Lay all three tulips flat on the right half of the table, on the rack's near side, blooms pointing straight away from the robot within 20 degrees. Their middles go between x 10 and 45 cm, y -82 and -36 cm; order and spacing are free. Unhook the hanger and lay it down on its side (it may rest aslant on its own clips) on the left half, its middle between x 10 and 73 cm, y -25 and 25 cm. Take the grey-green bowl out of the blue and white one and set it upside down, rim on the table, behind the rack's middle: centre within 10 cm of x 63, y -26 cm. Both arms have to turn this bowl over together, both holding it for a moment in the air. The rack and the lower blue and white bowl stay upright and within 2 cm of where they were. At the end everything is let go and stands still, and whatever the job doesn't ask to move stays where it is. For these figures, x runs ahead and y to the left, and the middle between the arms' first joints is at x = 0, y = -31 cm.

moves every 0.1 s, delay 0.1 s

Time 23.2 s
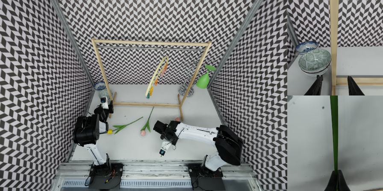C552 R543714320511598517411502545003 L431693390505513599600499495045

R499506486502470500498
R498510488502472501498 L501500499
R497506492502479502498
R496505496502485502498 L501500497
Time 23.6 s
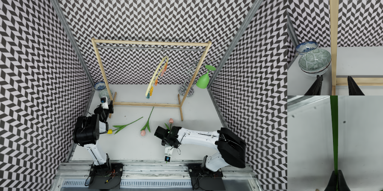C552 R543719316508598519402504520003 L431693390505513599600499495045

R495503498502490503498 L502499496
R498504496502492502498 L502498495
R500505495501493501498 L502495496
R501505495500494501498 L502492497
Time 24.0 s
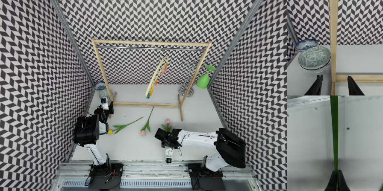C552 R541722315504598521401502512003 L432695388505515599600499495045

R501505496500496501498 L502490498
R502506496 L502489498
R503506496 L502489498
R503503496 L501490498
